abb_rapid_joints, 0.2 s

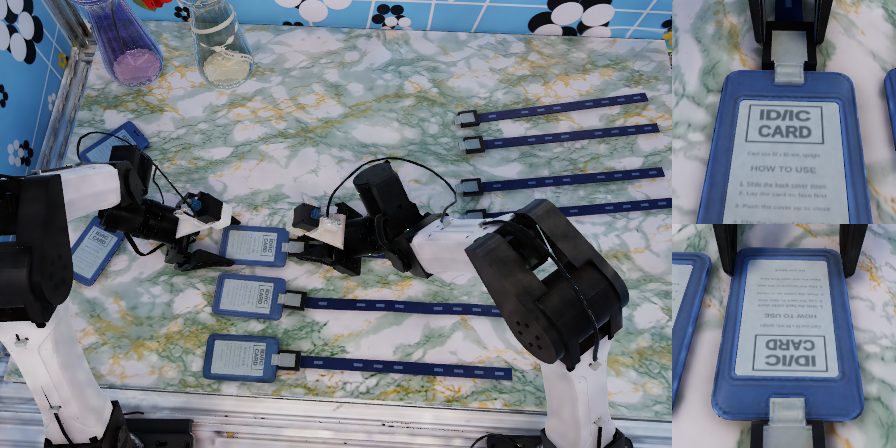R joints 36 123 60 17 -41 -34, 318 57 13, 5 84 -55, 100 -6 0, 29. L joints 3 122 66 -43 55 100, 327 181 14, -6 -83 -56, -100 6 2, 68. Camera 3 -5 852, 39 1 -92, 1 -100 -1
T_ROB_R: MoveAbsJ [36.2,122.8,60.0,16.7,-40.5,-34.4], vmax, fine, tool0;
T_ROB_R: g_MoveTo 28.6;
T_ROB_L: MoveAbsJ [2.9,122.4,66.5,-43.1,55.4,100.4], vmax, fine, tool0;
T_ROB_L: g_MoveTo 67.7;

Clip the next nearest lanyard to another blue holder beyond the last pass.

T_ROB_R: MoveAbsJ [36.3,122.6,59.8,15.8,-40.1,-33.8], vmax, fine, tool0;
T_ROB_R: g_MoveTo 14.6;
T_ROB_L: MoveAbsJ [2.9,122.2,66.3,-42.2,55.1,100.3], vmax, fine, tool0;
T_ROB_L: g_MoveTo 80.2;
